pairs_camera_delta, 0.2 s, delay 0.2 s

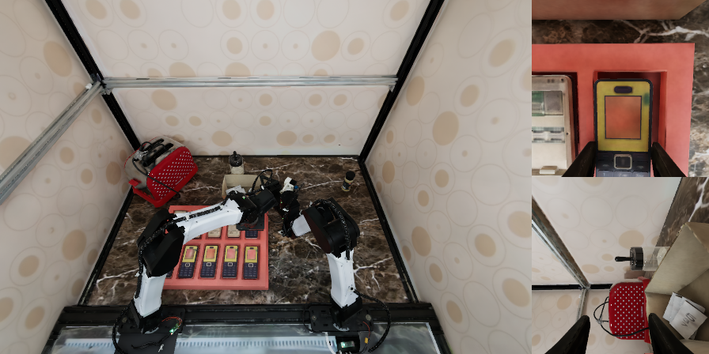R -12 22 955, -53 -65 54, -1 65 76, 56. L -55 184 909, -1 34 94, 100 1 1, 48. Camera 885, 0 -64 -77

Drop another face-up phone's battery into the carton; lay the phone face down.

R: position x=+0 y=+0 z=+0 rotation rx=-0.1 ry=+0.0 rz=+0.0 grip=+1 | L: position x=+1 y=-22 z=-27 rotation rx=-2.4 ry=+0.3 rz=+0.0 grip=-11
